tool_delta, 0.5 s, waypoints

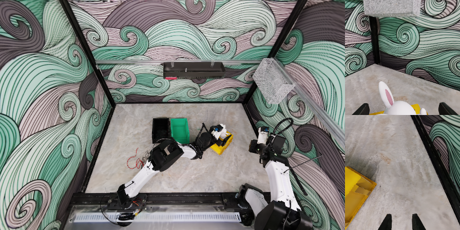R 468 723 396, 18 68 71, 97 1 -25, 24. L 319 728 482, 84 -5 53, 54 0 -84, 79. Camera 880, 0 76 64, 100 0 0

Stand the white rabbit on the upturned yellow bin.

R500500500500500500499 L559500450500504501501
